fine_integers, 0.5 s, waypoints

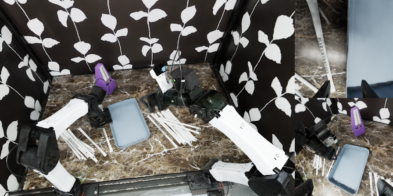R 268 -66 344, 54 66 -52, 61 -74 -30, 92. L 299 162 82, 4 -17 -99, 28 -95 17, 46. Camera -117 -30 879, 57 -3 -82, -10 -99 -3
26785,-6626,34395,-22552,-6059,-10670,9220,29923,16202,8170,29409,4204,221,4561

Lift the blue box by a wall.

26830,-6655,34476,-22466,-6203,-10721,9220,30466,15072,3044,29522,4068,360,3785
